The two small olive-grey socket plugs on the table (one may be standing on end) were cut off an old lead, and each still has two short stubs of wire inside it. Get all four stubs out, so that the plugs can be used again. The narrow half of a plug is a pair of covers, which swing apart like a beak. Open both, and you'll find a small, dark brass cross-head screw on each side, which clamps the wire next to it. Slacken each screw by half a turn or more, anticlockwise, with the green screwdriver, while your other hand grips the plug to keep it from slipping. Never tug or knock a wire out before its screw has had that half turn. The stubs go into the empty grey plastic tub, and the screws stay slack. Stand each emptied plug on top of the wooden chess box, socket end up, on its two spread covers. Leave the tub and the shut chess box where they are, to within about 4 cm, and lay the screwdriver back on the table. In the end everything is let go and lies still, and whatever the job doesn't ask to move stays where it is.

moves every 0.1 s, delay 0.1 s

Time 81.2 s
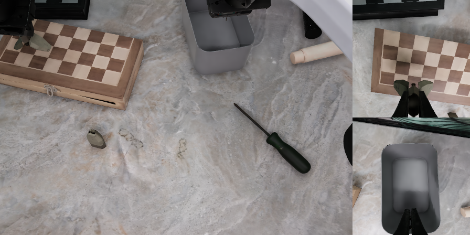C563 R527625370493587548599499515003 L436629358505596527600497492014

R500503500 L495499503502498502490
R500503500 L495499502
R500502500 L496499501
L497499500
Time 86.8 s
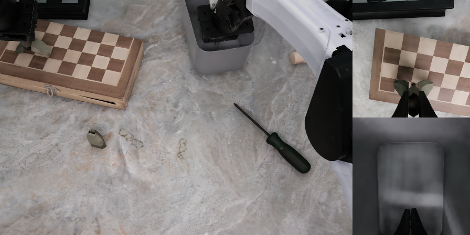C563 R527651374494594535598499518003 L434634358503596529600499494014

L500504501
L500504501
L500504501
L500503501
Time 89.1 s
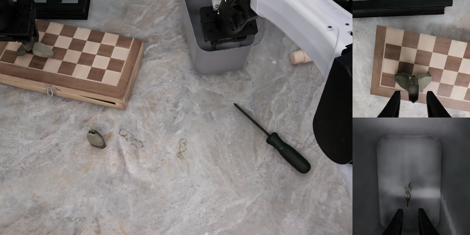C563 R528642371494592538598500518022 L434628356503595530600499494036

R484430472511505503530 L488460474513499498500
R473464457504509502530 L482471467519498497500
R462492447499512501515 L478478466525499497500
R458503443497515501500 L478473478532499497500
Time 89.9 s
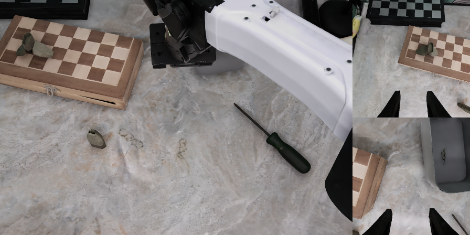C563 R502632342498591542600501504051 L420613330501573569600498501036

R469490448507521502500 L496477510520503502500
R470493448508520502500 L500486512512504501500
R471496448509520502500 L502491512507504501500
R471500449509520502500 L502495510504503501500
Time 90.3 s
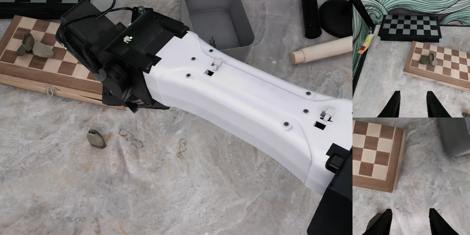C563 R486632324500589546600504491051 L419608331501562579600499500036

R471505452510519502500 L502498508503502501500
R470509455511518502500 L502499507
R473520474510516501500 L502500506
R475528491509513500500 L502503504
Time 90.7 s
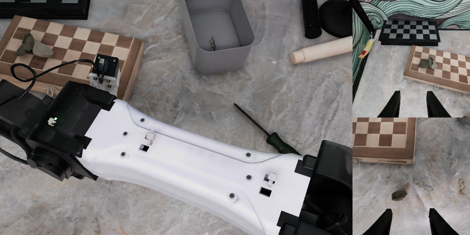C563 R472636306502585552598509481051 L419606332501559581600500499036

R483529508507510499500 L502504502
R492527518505509498500 L501503501
R500512515505506498500
R505500511505504498500
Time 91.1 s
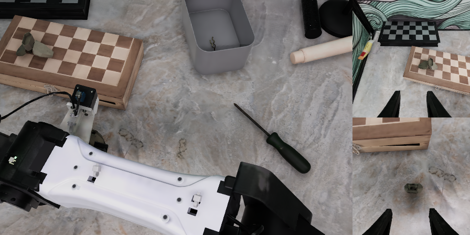C563 R464648307505584554596510475051 L419607333501559581600500498036

R509493507504503498500
R508492506504503498500
R508492506504503498500
R508492506504503498500
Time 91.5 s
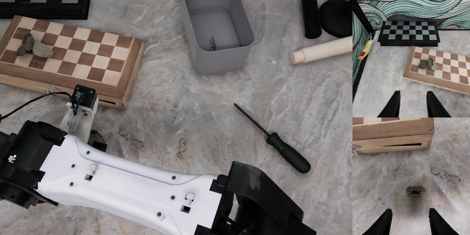C563 R464648308505584554596511474051 L419607333501559581600500498036

R507493505503502498500
R506494504502501499500
R504495502
R502495501
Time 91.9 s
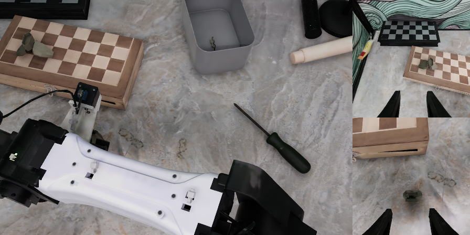C563 R466647309508582556596510473051 L419607333501559581600500498036

R501496499
R500496499
R500497499
R500496499
R500496499
R499496499
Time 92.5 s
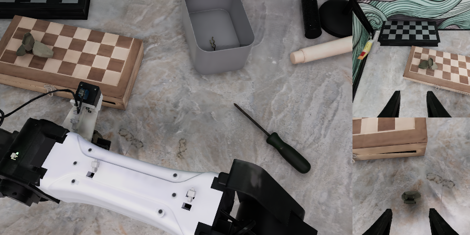C563 R467647309508582556596509473051 L419607333501559581600500498036

R498497499
hold
hold
hold
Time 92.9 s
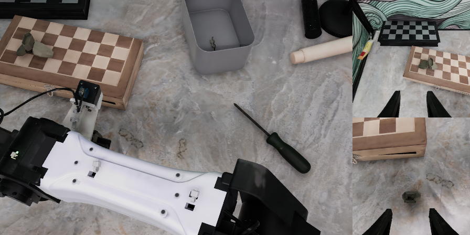C563 R466646309508582557596510473051 L419607333501559581600500498036

R500504502
R501508505
R502513508
R502514511
R501513511
R499510508
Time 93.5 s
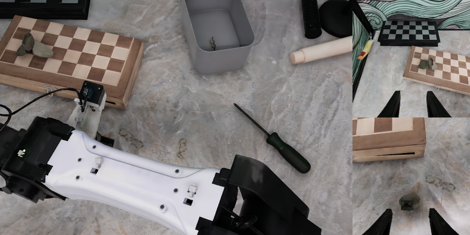C563 R468649312508582557596510472051 L419607333501559581600500498036

R498511506
R498512505
R499514505
R501516505
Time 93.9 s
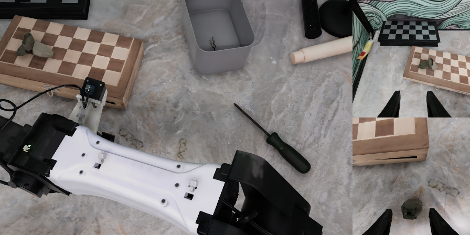C563 R467649313507582558596512473051 L419607333501559581600500498036

R501517505
R501518505
R500517503
R501517501498499498500
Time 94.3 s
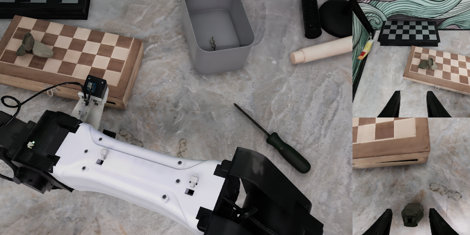C563 R467650315506581558595512473051 L419607333501559580600500498036

R501517500498499497500
R501517499498499497500
R501516500498499497500
R501516500498499497500
R501516499498499498500
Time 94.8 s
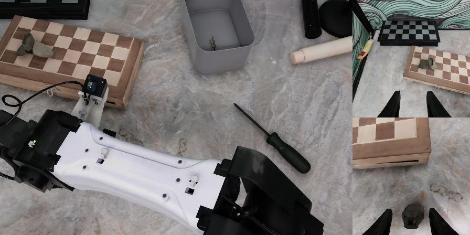C563 R467650315506581558596512473051 L419607333501559580600500498036

R501515500
R501512499
R501508499
R501504499
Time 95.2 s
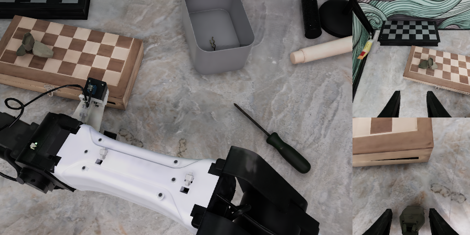C563 R467653315507582557596510474051 L419607333501559580600500498036

hold
hold
hold
hold
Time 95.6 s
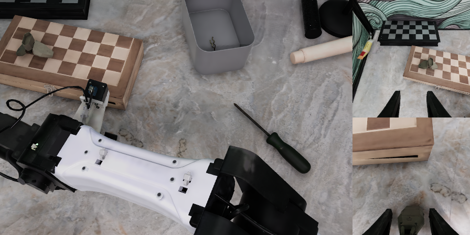C563 R467654315507582557596510474051 L419607333501559580600500498036

hold
R500499500500500500472
R500499500500500500472
R500499500500500500486
R500499500500500500493
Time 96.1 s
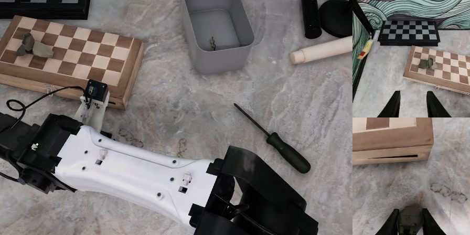C563 R467654315507582557596510474031 L419607333501559580600500498036

R500499501500500500493
R500499500500500500493
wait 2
R501492499
R503486499
R506472496500501502490
R509459494500501505490
R516445489499503519490 L509497493504505498500
R519433487499505534490 L519494486508509495500
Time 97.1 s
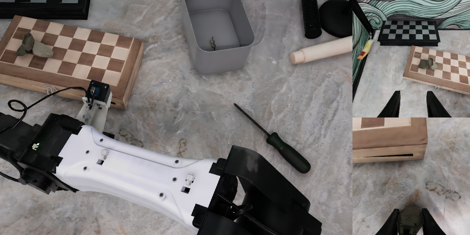C563 R472652312508584554596508473031 L419608332502560580600499498036

R517424487500506549490 L537485473517519491500
R506421491503506560490 L551469467527526488500
R498424491504503564490 L560459464532532486500
R495428490505499564490 L565455465534535486500
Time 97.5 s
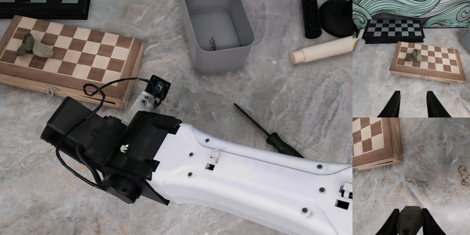C563 R486635306477583551583544465031 L430609321522547585597491480036

R493426490508495563490 L568455464533538486500
R495421489510492562490 L570457460532540486500
R496414488514488561490 L569457456532541487500
R499409487517486560490 L567456453532541488500
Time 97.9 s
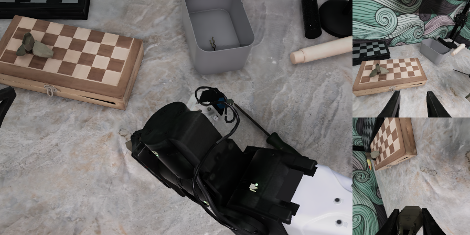C563 R493624301440561552551579467031 L450604310557519580582488445036

R502406484521483557490 L565455450533541490500
R506404481525480554490 L563454448533541491500
R510401478529478550490 L561455447533539492500
R514398474533476548490 L558459447532538493500
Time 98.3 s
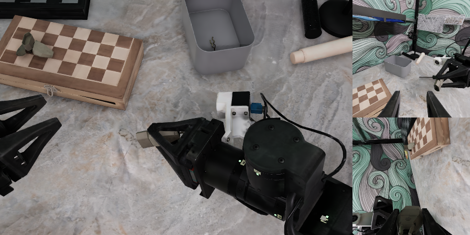C563 R498610299416522549515597481031 L471596298586495551552500414036

R513405472533478541490 L552463459527529494500
R513414470532480534490 L547465470523520494500
R508435473524485523490 L536467485518510495500
R505454477517489516490 L526467497515502495500
